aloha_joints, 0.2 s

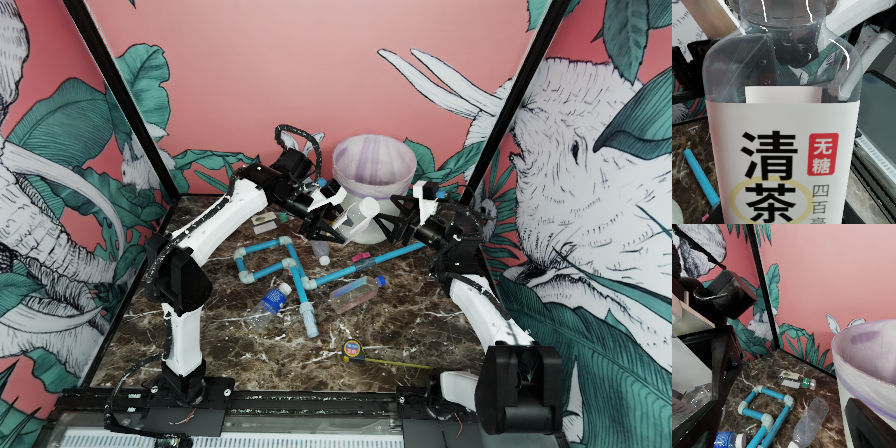R joints 2 69 45 32 -54 16, 340 -154 353, 56 83 8, 82 -54 -18, 87. L joints -32 112 116 -65 66 58, 282 -53 332, -33 -88 -34, -94 34 2, 50. Camera -175 -42 882, 65 1 -76, 4 -100 2
[-0.554, 1.951, 2.031, -1.131, 1.156, 1.004, 0.54, 0.043, 1.202, 0.783, 0.563, -0.936, 0.280, 0.93]

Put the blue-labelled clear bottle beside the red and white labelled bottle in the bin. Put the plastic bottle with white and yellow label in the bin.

[-0.554, 1.951, 2.031, -1.131, 1.155, 1.004, 0.38, 0.034, 1.057, 0.610, 0.806, -1.071, 0.359, 0.99]
